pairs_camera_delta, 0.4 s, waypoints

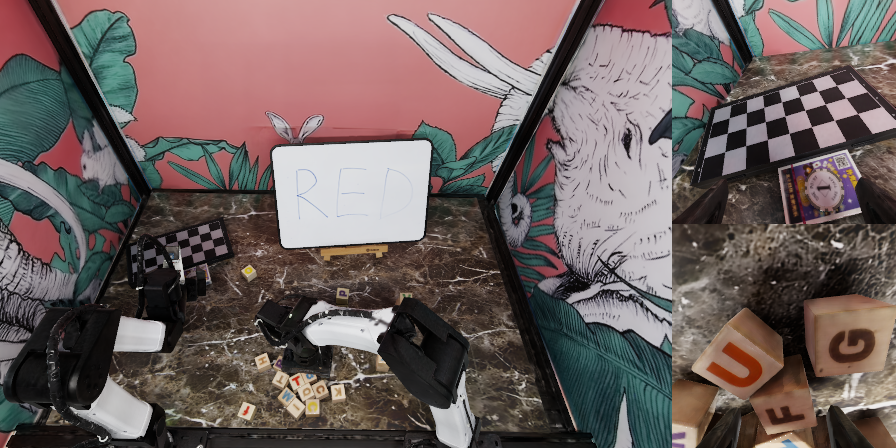R -62 332 847, -1 64 77, 99 9 -7, 58. L -409 123 939, -30 -42 86, 94 -1 33, 93. Camera 893, 2 -64 -77

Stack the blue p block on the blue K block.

R: position x=+2 y=+8 z=-2 rotation rx=-0.5 ry=-13.3 rz=-17.1 grip=+1 | L: grip=+1
